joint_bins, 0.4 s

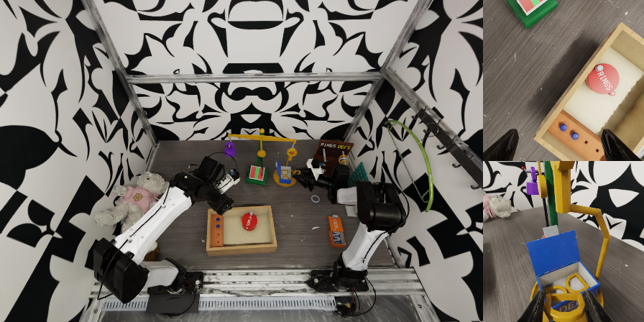R joints -6 109 44 44 -63 -18, 418 -202 131, 52 84 -17, 85 -53 -1, 36. L joints -30 76 70 -58 7 18, 251 127 202, 28 -34 -90, -77 -64 0, 78. Camera -123 63 903, 62 -1 -78, -1 -100 0

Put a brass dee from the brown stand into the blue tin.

136 132 132 134 136 134 71 128 128 128 128 128 128 223
